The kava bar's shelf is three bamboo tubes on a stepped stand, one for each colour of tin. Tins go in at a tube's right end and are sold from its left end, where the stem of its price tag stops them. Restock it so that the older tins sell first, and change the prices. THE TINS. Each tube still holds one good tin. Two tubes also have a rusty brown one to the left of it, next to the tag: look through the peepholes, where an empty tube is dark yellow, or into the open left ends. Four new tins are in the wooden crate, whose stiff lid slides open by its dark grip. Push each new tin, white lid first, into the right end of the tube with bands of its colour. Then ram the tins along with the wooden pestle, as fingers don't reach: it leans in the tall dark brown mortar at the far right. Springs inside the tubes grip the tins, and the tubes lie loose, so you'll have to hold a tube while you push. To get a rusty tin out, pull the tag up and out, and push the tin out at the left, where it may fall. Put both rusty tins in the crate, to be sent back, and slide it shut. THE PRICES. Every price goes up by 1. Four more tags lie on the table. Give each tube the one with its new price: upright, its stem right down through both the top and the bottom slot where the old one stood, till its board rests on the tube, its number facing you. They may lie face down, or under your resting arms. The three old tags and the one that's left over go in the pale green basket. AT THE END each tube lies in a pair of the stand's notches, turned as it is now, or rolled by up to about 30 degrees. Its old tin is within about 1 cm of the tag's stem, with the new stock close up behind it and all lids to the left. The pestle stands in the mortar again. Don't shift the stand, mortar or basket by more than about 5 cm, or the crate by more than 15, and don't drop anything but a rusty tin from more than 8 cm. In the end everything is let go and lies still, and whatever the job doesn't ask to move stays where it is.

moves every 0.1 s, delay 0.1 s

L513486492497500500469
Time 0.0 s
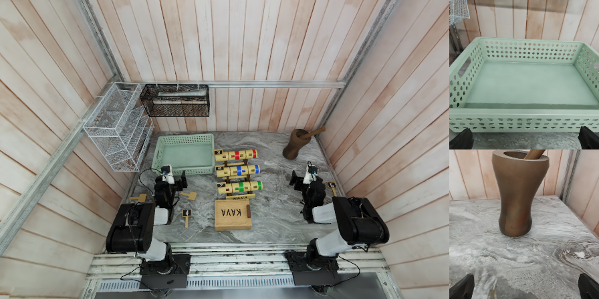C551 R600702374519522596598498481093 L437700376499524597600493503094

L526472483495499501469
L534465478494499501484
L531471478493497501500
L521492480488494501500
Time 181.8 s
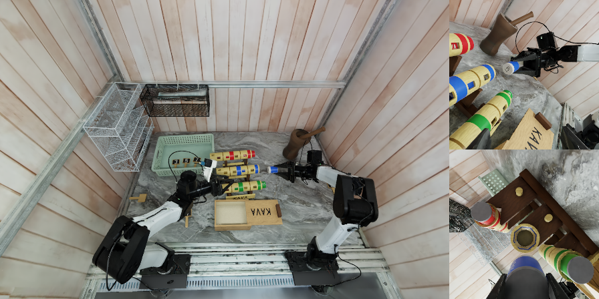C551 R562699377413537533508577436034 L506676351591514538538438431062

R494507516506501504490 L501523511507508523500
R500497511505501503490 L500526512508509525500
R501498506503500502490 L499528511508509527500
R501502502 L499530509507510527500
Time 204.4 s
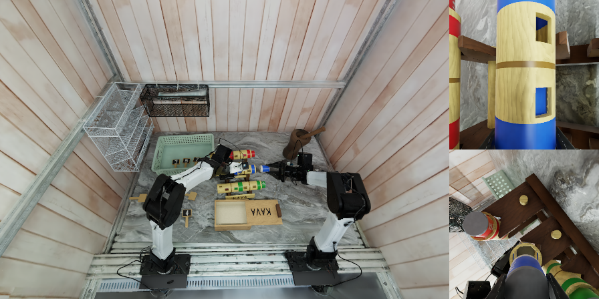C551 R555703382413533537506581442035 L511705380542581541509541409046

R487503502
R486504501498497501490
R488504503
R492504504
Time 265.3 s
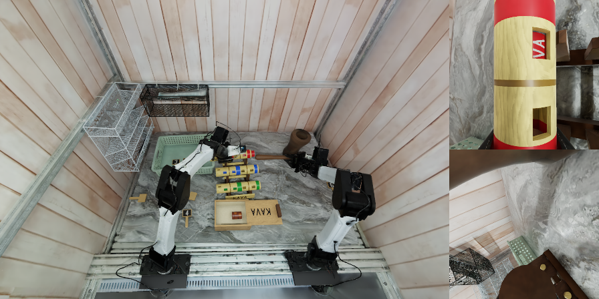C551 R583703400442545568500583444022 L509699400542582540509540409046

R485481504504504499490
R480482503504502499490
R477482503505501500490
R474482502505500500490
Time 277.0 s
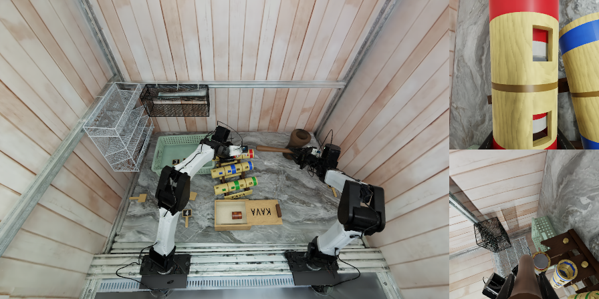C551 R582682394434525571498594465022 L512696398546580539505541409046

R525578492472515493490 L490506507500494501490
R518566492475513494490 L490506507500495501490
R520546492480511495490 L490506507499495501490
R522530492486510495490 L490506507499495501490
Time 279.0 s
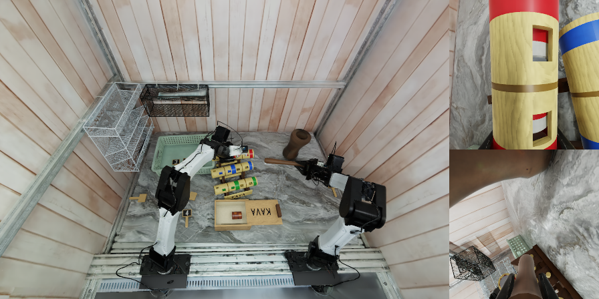C551 R595702388444545570498583444022 L512696398546580539505541409046

R503496502 L490506507499494501490
R501495502 L490506507499495501490
R500495501 L490506507499495501490
R500496501 L490506507500495501490
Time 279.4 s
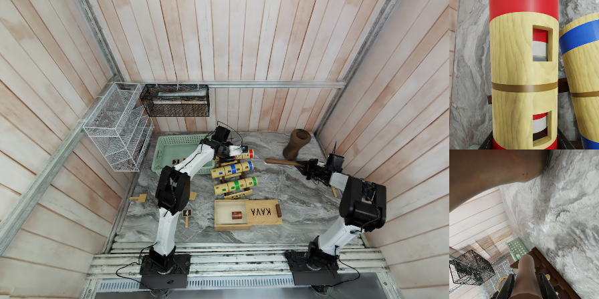C551 R595703388446547570498582443022 L512696398546580539505541409046

R500496501 L490506507500495501490
R500497501 L490506507499494501490
R499497501 L490506507499495501490
R500498501 L490506507499495501490
L490506507500495501490
L490506507500495501490
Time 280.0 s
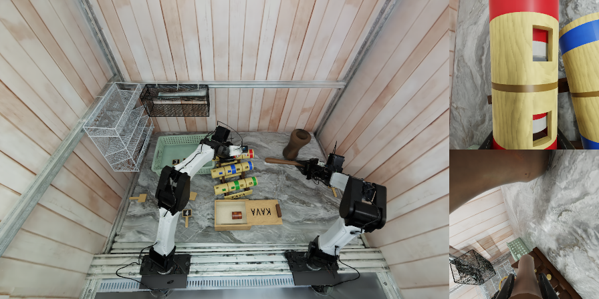C551 R595702388446547570497582443022 L512696398546580539505541409046

L490506507500495501490
L490506507499495501490
R494493500503495503490 L495498502499498502490
R490485501505491506490 L501490498500502504490
R485479500507487508490 L499486496500504506490
R482478499508484510490 L494483495500503508490
R479482497507483511490 L490482490500503508490
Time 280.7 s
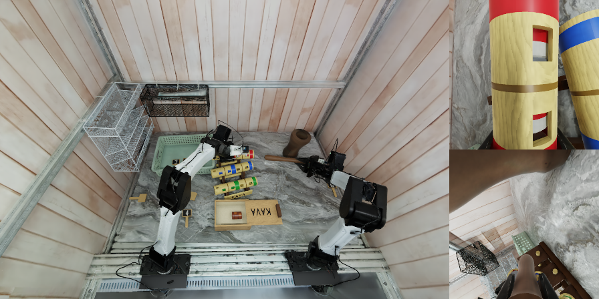C551 R594696390440540569498586449022 L512696398543582537501541409046

R478486495506482511490 L489481488501503507490
R482495495503486509490 L492481492502502504490
R481501496502489507490 L494480495503500502490
R481505496500491506490 L496479498503499500490
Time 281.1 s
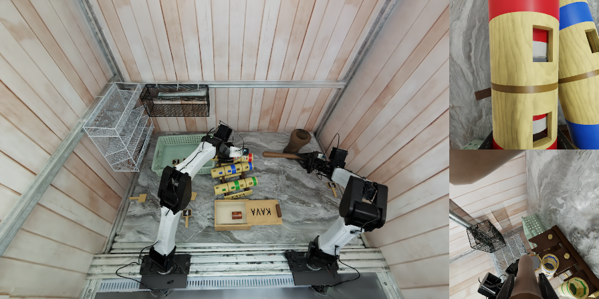C551 R590688390430530565497590456022 L510696396539586533495538408046

R482508497499493505490 L496479498503499500490
R481511497498494504490 L495479498503499500490
R482513497497496504490 L496479498503499500490
R483515497496497504490 L496479498503499500490
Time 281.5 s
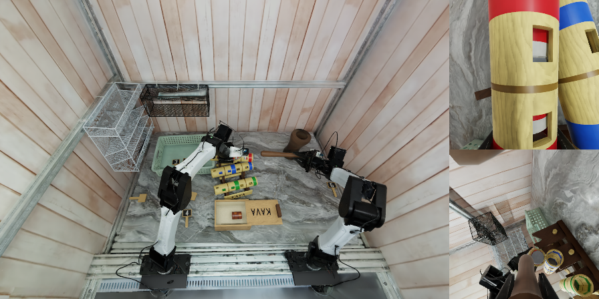C551 R587686391426526563498591459022 L510696395539586534495538408046

R483517496495497503490 L496480498503500500490
R484519495494498503490 L499481500503500499490
R485519495494498502490 L502484503504501497490
R488519495494499502490 L506486505504501496490
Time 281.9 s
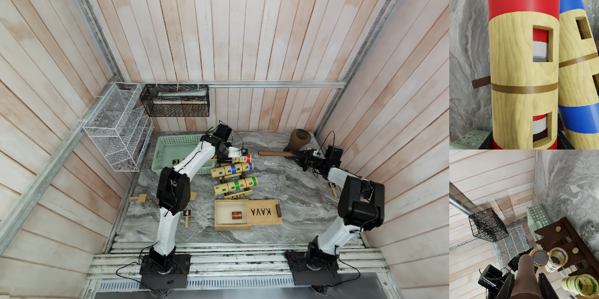C551 R583685391425524561497592460022 L507695394534588533494537407046

R491519496494500502490 L507488506504501495490
R494519496495500501490 L507488507505501495490
R495519496495500501490 L507489507505501496490
R495519496495500501490 L507489506504501496490
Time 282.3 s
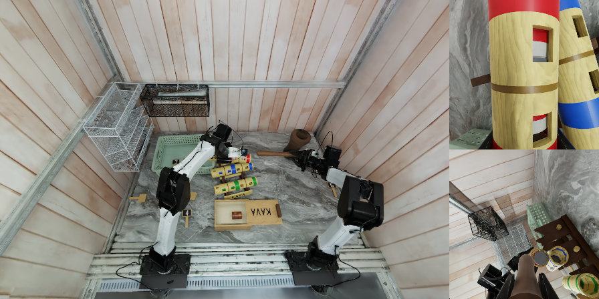C551 R582685391424524561497592460022 L507694393534588533493537407046

R495519496495500501490 L506490506504500495490
R495517497495500501490 L507490506504500495490
R497513499496500500490 L506490506504500496490
R499508500 L505491507504499496490
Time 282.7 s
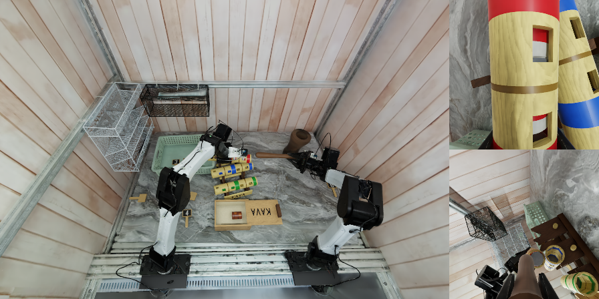C551 R580688390424525560496590457022 L508694393535588532492537407046

R500505500 L504491507504499497490
R500502499 L504492506503499497490
R500502499 L502494504502499498490
R500502499 L501496502
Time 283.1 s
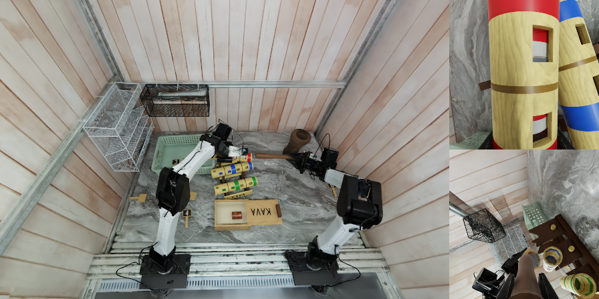C551 R580689390424526560496590456022 L509693394537587534493539408046

L500498502
L500499501
hold
hold
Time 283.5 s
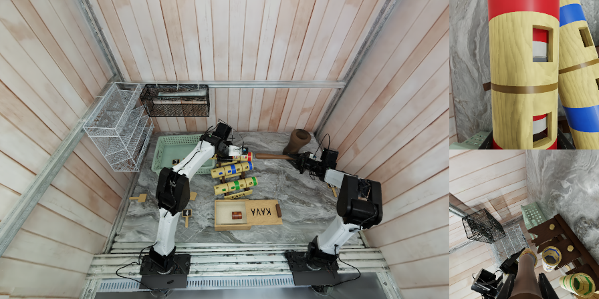C551 R580690390424526559496589456022 L509692394537586535494540409046

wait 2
R498499500
R495499500500499501490
R492500501500498501490
R490500501
R490499503500497501490
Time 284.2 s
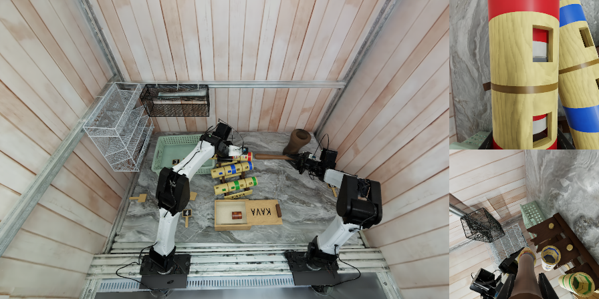C551 R579690390423527558497589455022 L509692394537586535494540409046

R491497504
R492496506502498500490
R492494507503497500490
R491492508503497500490
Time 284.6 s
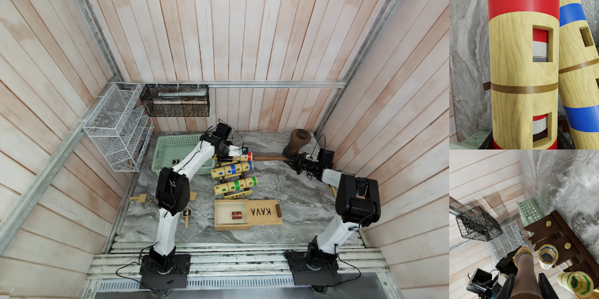C551 R577692390422527556497588453022 L509692395537586535494540409046

R489491509504496500490
R487491508504496500490 L502499499
R486491508504496500490 L503499499
R488490506504496500490 L504499498
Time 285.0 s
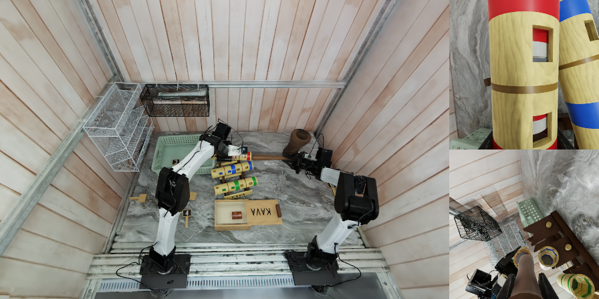C551 R575693391421527555498588453022 L507692395535586536495540409046

R489489505504496500490 L505498498
R491489504504497500490 L506498498
R491489504503497500490 L506498498
R491490504503497500490 L506498498
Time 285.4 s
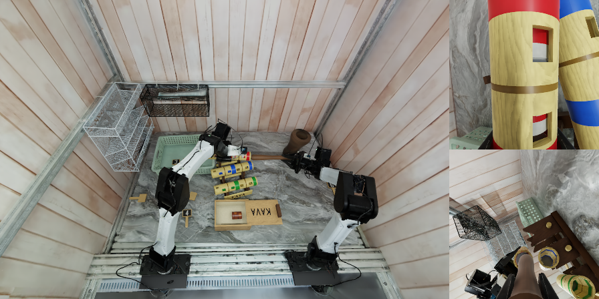C551 R575693392421527555498589454022 L507692395535587536495540408046

R491490504503497500490 L506498498
R492491502503497500490 L505499498
R496495501 L504500498
R498497500 L504501498
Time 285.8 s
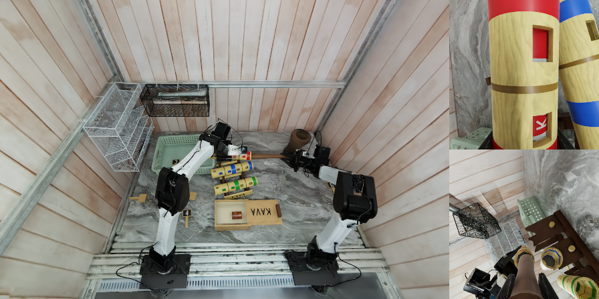C551 R573691393420527554500590456022 L507692395536586536495540409046

R499498499 L503501498
R499498499 L503501498
R499498499 L503501498
R499498499 L503501499
R499498499 L502501499
R499498499 L502501499
L502501499
L501501499
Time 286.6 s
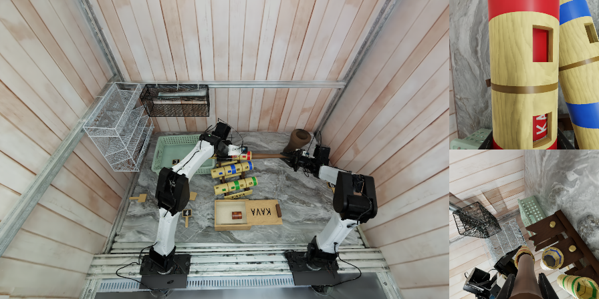C551 R573690393420526554500590456022 L508691395537586536495540409046

hold
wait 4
R496500499
R493500499500501501490
R490500499
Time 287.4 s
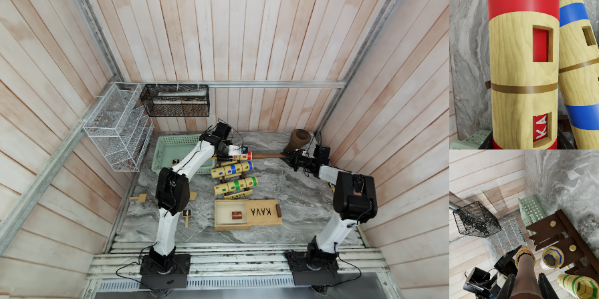C551 R573690393420526554500590456022 L508691395537586536495540409046

R487500498
R488502498 L499502500
R489504497499503500490 L498502501
R488504497499504499490 L498502501
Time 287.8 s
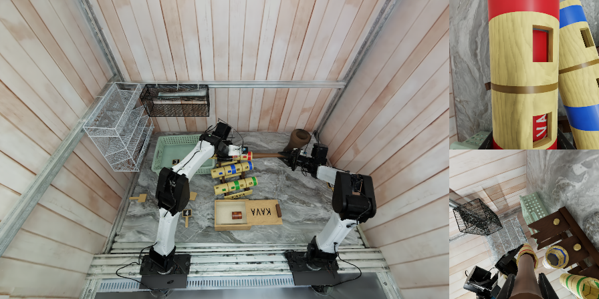C551 R569689393419525553499590457022 L509691395538586535494540409046

R487503497499504499490 L498502501
R487502497500504499490 L499501501
R489501497500504499490
R492500497501504499490 L499501502
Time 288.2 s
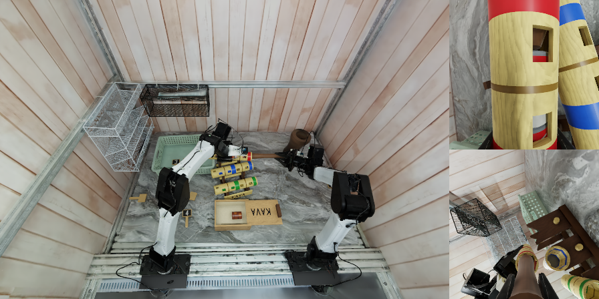C551 R565691393419525553498589455022 L508692394537586535494539408046

R493499497501504498490
R492499497501504498490
R493499497502504498490
R495499497502504498490
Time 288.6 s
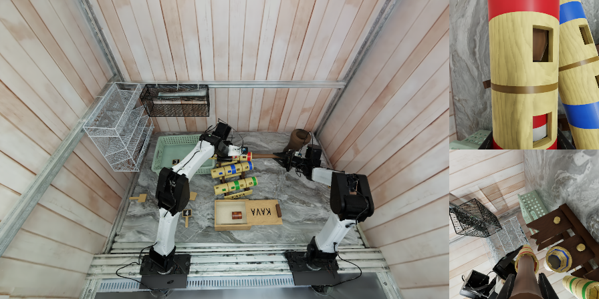C551 R563691393419525553498589454022 L508692394537586535494540408046

R499498497502504498490
R504498498502505498490 L498501502
R505499498501505498490 L497501502
R505499498501505498490 L497501502
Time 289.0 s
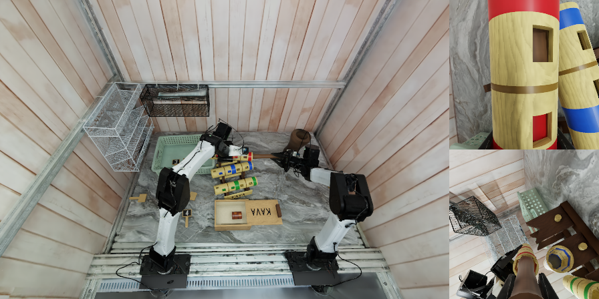C551 R561691393419525553498589455022 L509691394538586535494540409046

R504499499501504498490 L497501502
R503500501501503498490 L496502502
R503501502 L495502501
R503501502 L495502501
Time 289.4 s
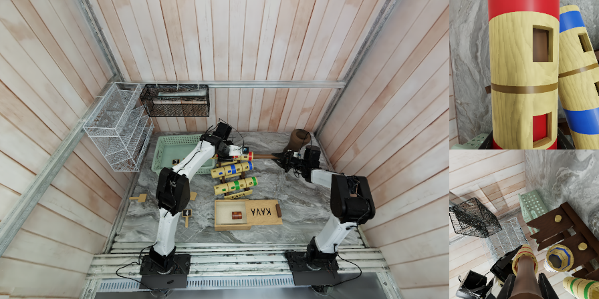C551 R561690392420526555498590455022 L510691394538585535494541409046

R502502502 L495502501
R502502501 L495503500
R502501501 L495503500
R502501501 L496503500
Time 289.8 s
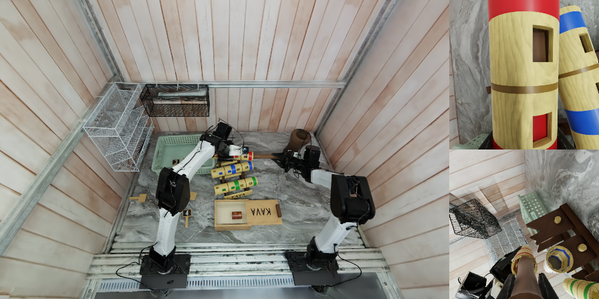C551 R562690392421526555498589455022 L510691395539585536494541409046

L496503500
L496503500
L496503500
L496502500
L497502500
L497502499
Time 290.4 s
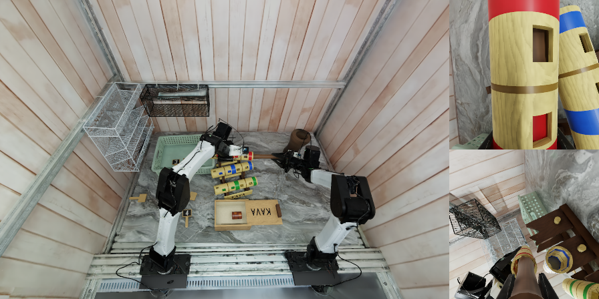C551 R562690392421526555499590456022 L510691395539585535494541409046

L498502499
L498502499
L498502499
L498501499
L499501499
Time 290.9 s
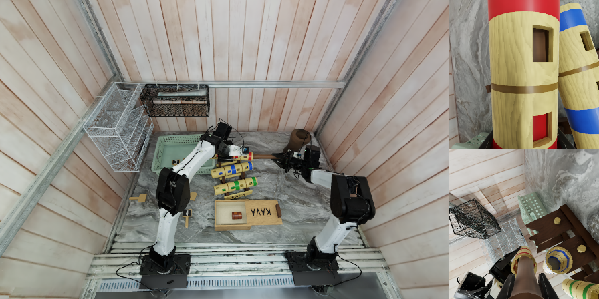C551 R562690392421526556499590456022 L509691395538585536494541409046

hold
hold
hold
hold
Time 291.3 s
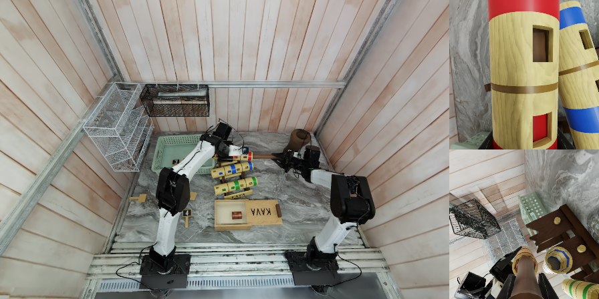C551 R562690392421526556499590456022 L509691394537586535494540409046

hold
R507499501
R514500501
R519499501500499500490
R520498501501497501490
R519497502501496500490
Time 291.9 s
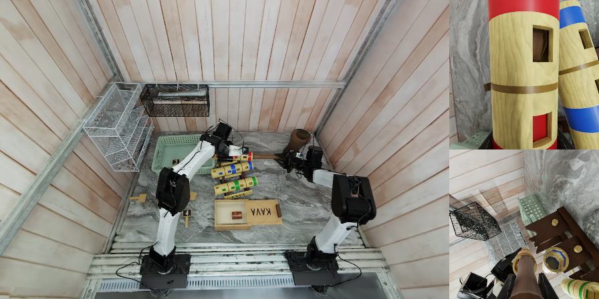C551 R566691392422527556498589455022 L509692394537586535494540409046

R517498502501496500490
R518501499499497501490
R520503496498499501490
R523503492498502502490
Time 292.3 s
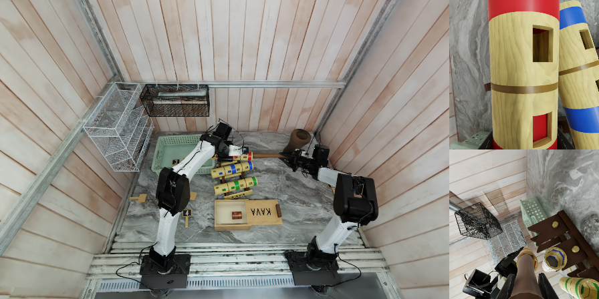C551 R572689392422526556499590457022 L509691394537586535494540409046

R524502489498504502490
R526494487501504497490
R527487485503503493490
R528474489507501486490
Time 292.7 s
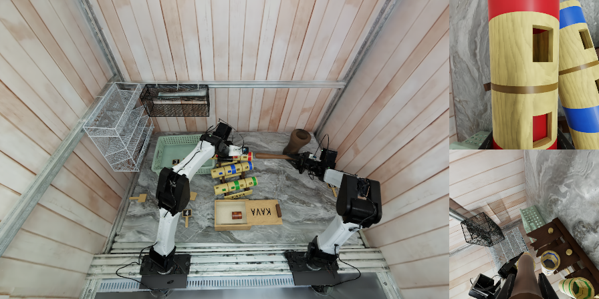C551 R582690391426528561497589455022 L509692394537586535494540409046

R528468494509500481490
R528465498510499477490 L501500504500497500490
R527468497509499476490 L501501507500493500490
R527472495507500475490 L501502512500488500490
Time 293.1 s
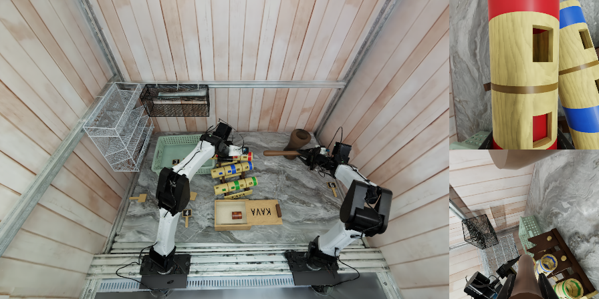C551 R593678391434535567516593467022 L509691394537586536495540408046

R528475494507500475490 L501503517500484500490
R528473494507500475490 L502506519500481501490
R529471494508500475490 L502507519500480501490
R529469495508500475490 L501509517500480502490
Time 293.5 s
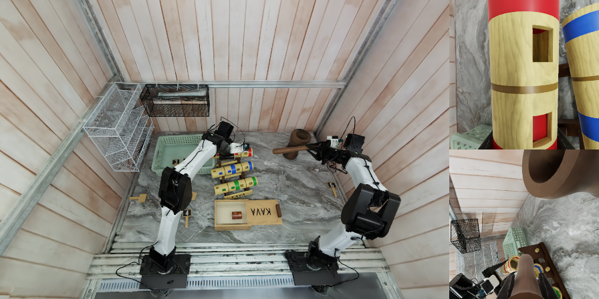C551 R601671391444543570536590474022 L510691399533586540506541409046

R528468495508500475490 L500510517500481502490
R528467495509501474490 L498513513500485501490
R529467496509501474490 L498516509500489501490
R529467496509501475490 L498518506500493501490
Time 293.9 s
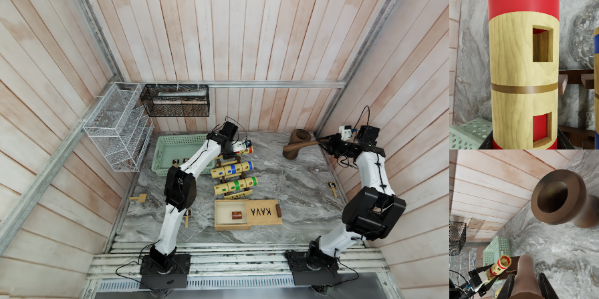C551 R612660391458549576560578483022 L510694402525586544519540410046

R531465497509501474490 L499521505500495501490
R531466498509501474490 L503519505501496501490
R531468498509501475490 L508514507501497501490
R531471499508501475490 L512509508502497501490
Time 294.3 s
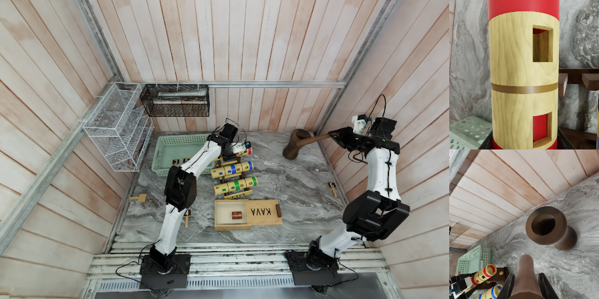C551 R620648391470549582576564490022 L510697402524587543521539410046

R531475501507501476490 L513507508
R523484502504500482490 L510504506
R515497503501500490490 L510503503501500500490
R508506503498500496490 L510503502501501501490
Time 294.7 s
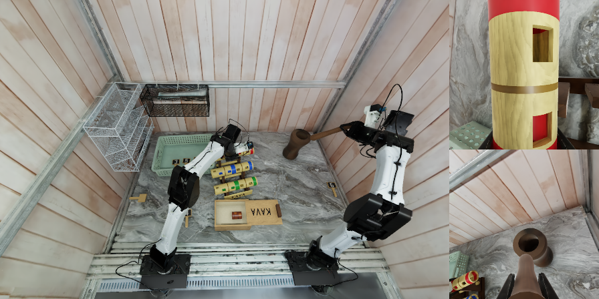C551 R627638390482546587589545494022 L513698403524586545521540411046

R505508503 L512504501500502501490
R505507503 L513504500500503501490
R505504503 L514504498500504501490
R504503503 L514505497500505501490
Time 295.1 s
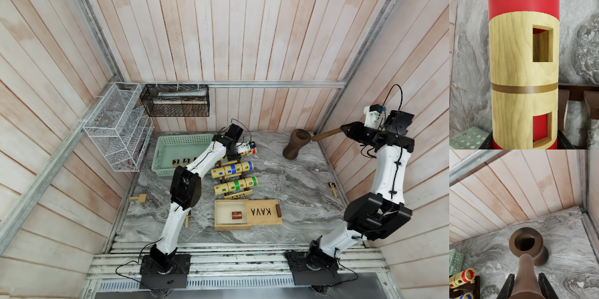C551 R628639390482548586590543494022 L516698404525586545520541411046

R504502503 L516505496500506501490
R503501502 L519505495500506500490
R502499500 L522505494500507500490
L524505494500507499490
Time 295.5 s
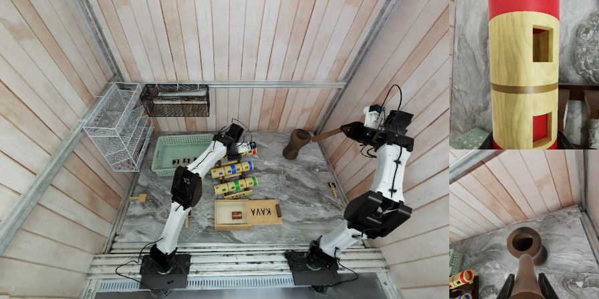C551 R629640391483549585590543493022 L516698404525586544517541410046

L526505493500507499490
L528505492500507498490
L531506492500508498490
L532506491499508497490
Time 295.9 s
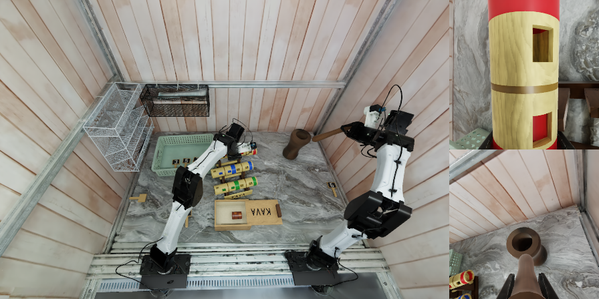C551 R629640391483549585590543493022 L517698404523587544514542410046

L531506491499508496490
L530506491499507496490
L529506492499506495490
L528506492499506495490
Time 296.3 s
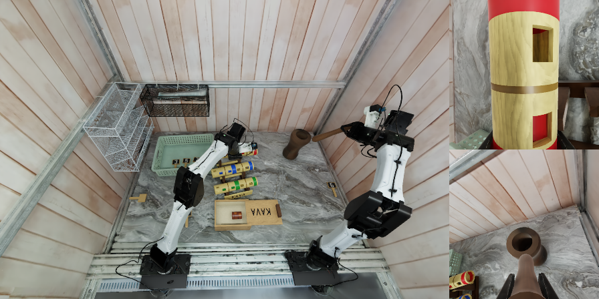C551 R629640391483549585590543493022 L517697404523587543512542410046

L528506492499506495490
L529506492500506495490
L527506492499506495490
L523507493499505496490
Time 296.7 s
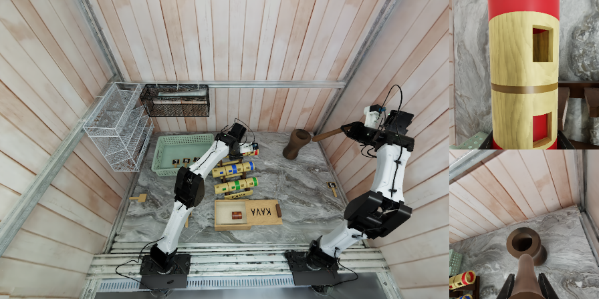C551 R629640391483549585590543493022 L520697404525586544511542410046

L515507494498503497490
L505507496497501498490
L498508498497500500490
L496508498497499500490
